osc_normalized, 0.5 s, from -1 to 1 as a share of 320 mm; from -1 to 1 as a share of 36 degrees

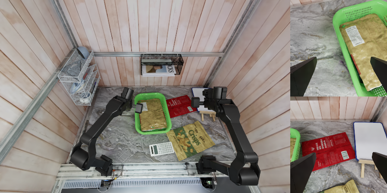R 347 -310 290, 76 -2 -65, -1 -100 1, 86. L 345 158 231, 58 -14 -81, -24 -97 0, 85. Camera -119 68 896, 64 -1 -77, -1 -100 0

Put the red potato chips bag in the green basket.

[0.000, 0.000, 0.000, 0.000, 0.000, 0.000, -1.00, -0.104, 0.286, 0.209, 0.000, 0.000, 0.000, -1.00]
